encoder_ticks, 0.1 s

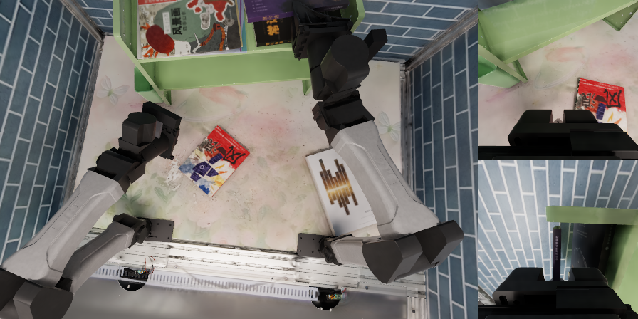R joints 23 102 86 13 14 90, 530 -79 349, 99 15 -4, -4 -2 -100, 10. L joints -16 71 43 -24 4 5, 281 215 79, 58 -24 -78, -38 -93 0, 0. Camera 144 1 756, 15 1 -99, 9 -100 0
2308,3208,3028,2201,2206,3074,10,1869,2852,2536,1778,2095,2102,0

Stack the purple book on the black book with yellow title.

2308,3208,3025,2202,2207,3072,0,1869,2852,2536,1778,2095,2102,0
